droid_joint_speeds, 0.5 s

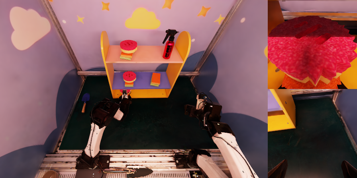R joints -7 50 37 -26 0 1, 288 -347 176, 78 -12 -62, -15 -99 0, 97. L joints -29 130 53 62 -30 -8, 488 125 38, 97 1 -23, 2 -100 1, 57. Camera -54 62 799, 63 -1 -78, -1 -100 1

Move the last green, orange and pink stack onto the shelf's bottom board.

[0.00, 0.00, 0.00, 0.00, 0.00, 0.00, 0.01, 0.00, 0.01, 0.01, 0.00, 0.00, 0.00, 0.02]
